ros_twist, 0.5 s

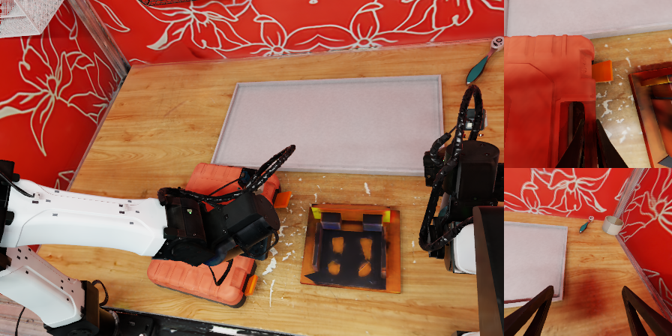R 356 -333 91, 89 -23 -40, -17 -97 18, 94. L 216 37 41, 55 -7 -83, -14 -99 -1, 16. Camera -92 -191 705, 53 32 -79, 19 -95 -26

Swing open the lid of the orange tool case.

right_twist: {linear: {x: 0.000, y: 0.000, z: 0.000}, angular: {x: 0.00, y: 0.00, z: 0.00}}
right_gripper: {position: 0.094}
left_twist: {linear: {x: 0.000, y: 0.010, z: 0.064}, angular: {x: -0.36, y: 0.06, z: -0.01}}
left_gripper: {position: 0.013}
